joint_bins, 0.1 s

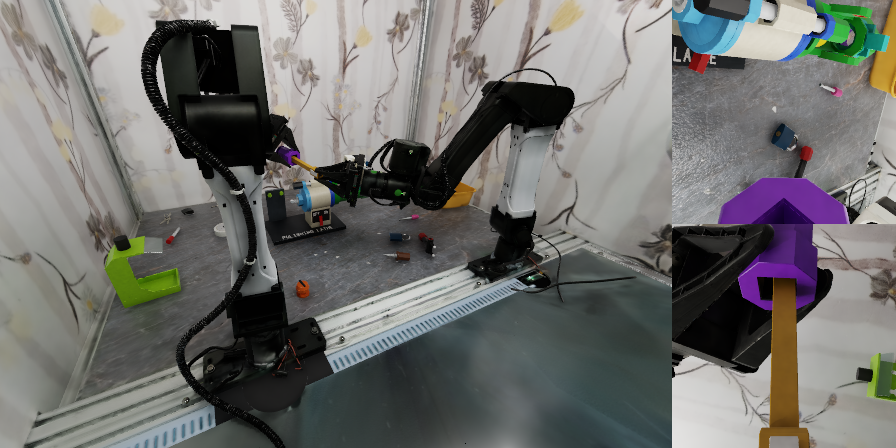R joints 66 96 38 67 8 82, 210 113 238, 53 84 14, 17 6 -98, 16. L joints -8 85 86 -67 42 -32, 302 151 258, 19 -69 -70, 16 -68 71, 35. Camera -328 326 430, 80 -37 -48, -42 -91 0

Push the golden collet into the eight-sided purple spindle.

128 128 128 128 128 128 0 125 130 132 125 123 126 0
